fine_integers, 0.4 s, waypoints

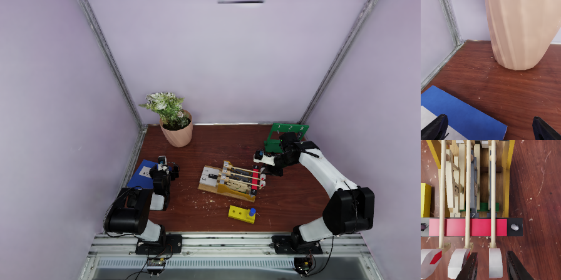R 293 -184 156, 12 50 -86, 97 -22 1, 30. L 358 325 95, 94 19 -28, 17 -98 -8, 86. Camera -123 67 884, 64 1 -77, 0 -100 -1
29293,-18434,15561,-21513,-17165,-5959,2953,35833,32548,9512,-23792,-1281,-17771,8620

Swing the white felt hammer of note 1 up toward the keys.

29415,-18734,14671,-21858,-17002,-5674,2064,35834,32548,9514,-23791,-1281,-17772,8620
